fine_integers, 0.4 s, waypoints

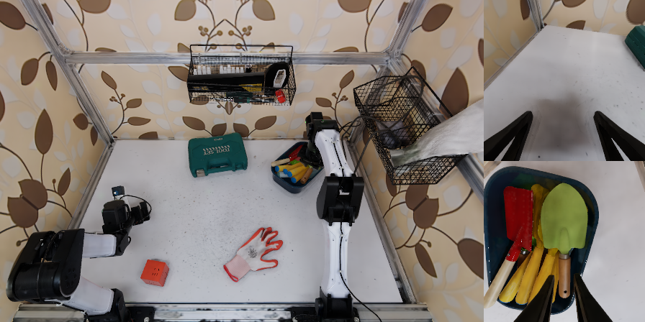R 507 -326 99, 18 -10 -98, -55 -83 -2, 28. L 357 351 47, 82 19 -54, 24 -97 2, 93. Camera -132 -63 889, 64 1 -76, 0 -100 -1
50728,-32623,9931,29487,-8944,3196,2808,35657,35062,4730,-26550,-3414,-14563,9320

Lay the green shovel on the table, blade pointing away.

51150,-32979,6993,29447,-8924,2762,2746,35658,35063,4733,-26548,-3415,-14564,9320
